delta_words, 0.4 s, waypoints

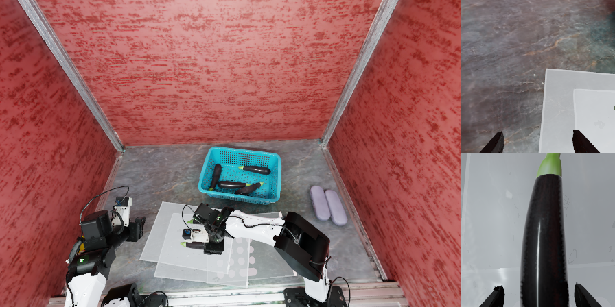R -94 842 246, -32 95 -5, -2 4 100, 56. L -357 726 300, 4 66 75, 100 0 -5, 56. Camera 881, -1 77 64, 100 1 0

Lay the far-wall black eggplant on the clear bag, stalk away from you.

R right 40 up 112 away 44 tipaway 9 cw 4 tipright 4 open 1 L right 0 tipaway 0 close 1
